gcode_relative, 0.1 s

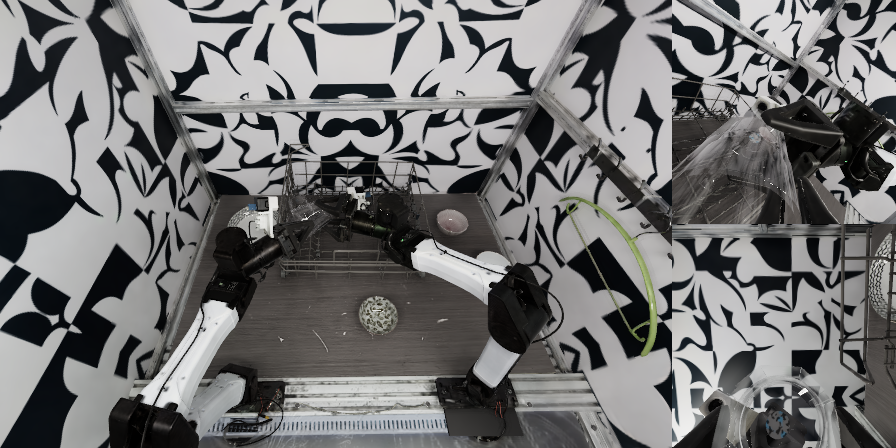R 364 98 329, 33 94 -2, -1 -2 -100, 68. L 309 130 349, 62 -78 1, -63 -49 60, 8. Camera -120 67 885, 63 -1 -78, -2 -100 0

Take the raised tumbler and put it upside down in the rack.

T1 G91 G1 X0.0 Y0.0 Z0.0 A0.0 B0.0 C0.0 S26.6
T2 G91 G1 X0.3 Y1.2 Z1.6 A0.1 B-0.5 C0.3 S21.6
